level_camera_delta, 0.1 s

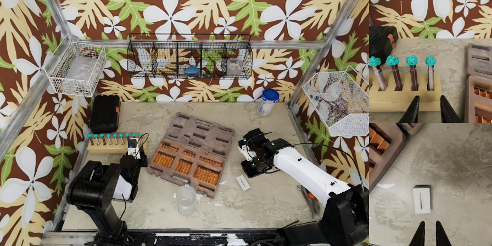R 272 786 371, -2 99 16, 93 -5 36, 17. L -214 804 497, -1 25 97, 100 0 1, 26. Camera 885, 0 78 63, 100 0 0

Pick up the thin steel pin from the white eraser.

R492531476479497497499 L500500500500500500501
